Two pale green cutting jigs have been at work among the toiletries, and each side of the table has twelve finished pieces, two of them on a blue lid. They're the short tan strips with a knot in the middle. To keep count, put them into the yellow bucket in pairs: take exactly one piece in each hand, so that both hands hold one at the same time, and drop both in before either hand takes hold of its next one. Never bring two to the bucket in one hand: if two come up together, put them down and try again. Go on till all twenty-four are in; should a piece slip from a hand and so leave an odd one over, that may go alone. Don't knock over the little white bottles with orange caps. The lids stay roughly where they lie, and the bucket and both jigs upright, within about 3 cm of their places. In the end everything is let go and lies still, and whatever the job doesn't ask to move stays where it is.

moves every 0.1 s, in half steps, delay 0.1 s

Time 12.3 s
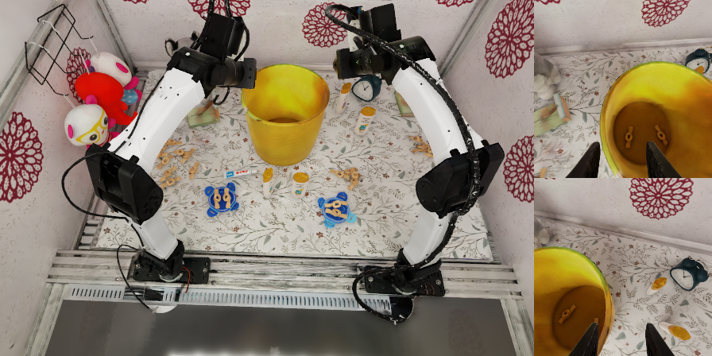C561 R559651416483572568598504520037 L478647406522569569597491479039

R648594499465506490500 L393582451465502520500
R646602491461506492500 L402600446459502519500
R641614479459508493500 L414604443459502517500
R639622473458508495500 L420600443461502512500
R636624463458508495500 L428598438461502512500
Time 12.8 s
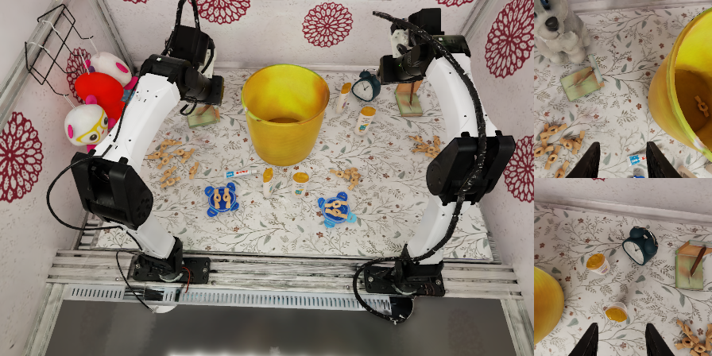C561 R590668418495584554600502507037 L460667398511587549598497482039

R636624459458510495500 L432598438459500511500
R633626452458510497500 L440600436459500511500
R631626448458512497500 L442608436457500511500
R630626440458512497500 L446618431453500511500
R630624434458514497500 L450624431449498511500
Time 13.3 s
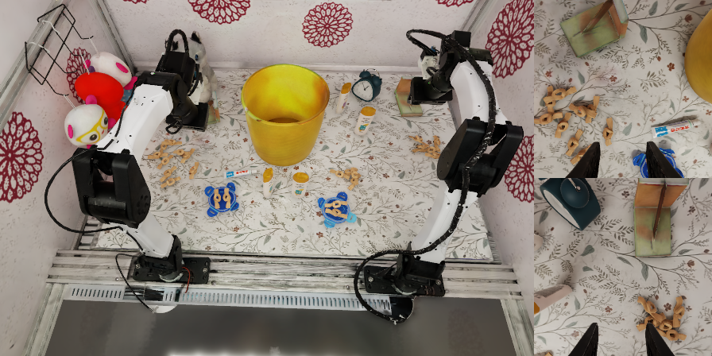C561 R617690413502594534600499495037 L448688388504597526599500484039

R620616428462512496500 L456616433450498509500
R610608427464512496500 L460606432454498509500
R578582437470508498500 L466576444464498506500
R553560451478504499500 L475554455472498506500
R526536464484500501500 L482528471482498503500
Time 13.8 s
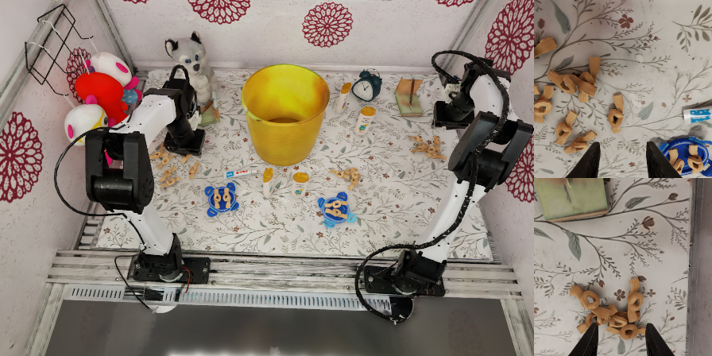C561 R636705404508598519599495486037 L444704380501600505599500485039

R508520471488498503500 L487516477488498503500
R500516476490496503500 L487510479490498503500
R498516476490498505500 L489510481490498503500
R498516476490498505500 L489508483490498503500
R499516478490498505500 L489508483490498503500
